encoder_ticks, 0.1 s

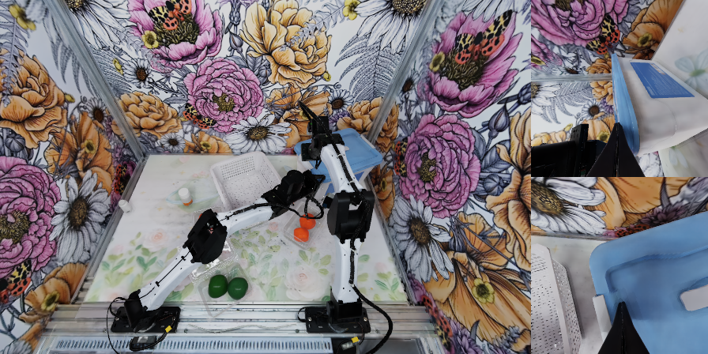R joints 5 127 126 -52 0 -1, 567 -257 194, 60 4 -80, 8 -100 1, 0. L joints -53 152 133 12 0 90, 448 -292 188, 60 -79 -12, -7 10 -99, 0. Camera -123 -68 867, 64 -1 -76, 0 -100 1
2104,3498,3482,1454,2050,2042,0,1450,3783,3564,2186,2053,3068,0

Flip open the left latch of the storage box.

2106,3490,3473,1447,2044,2044,0,1450,3789,3568,2165,2053,3066,0
